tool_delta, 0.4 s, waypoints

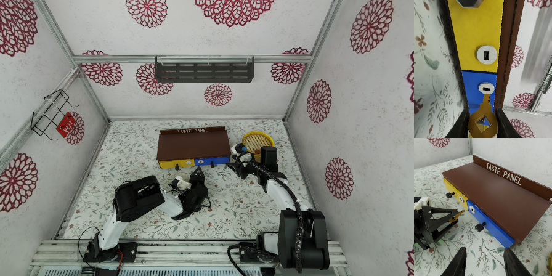R 102 722 468, -72 41 56, 61 -1 79, 41. L -47 823 471, 7 18 98, 1 -98 18, 31. Camera 894, -1 77 64, 100 1 0

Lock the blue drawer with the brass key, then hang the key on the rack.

R500500500500500500501 L492495508500495498488
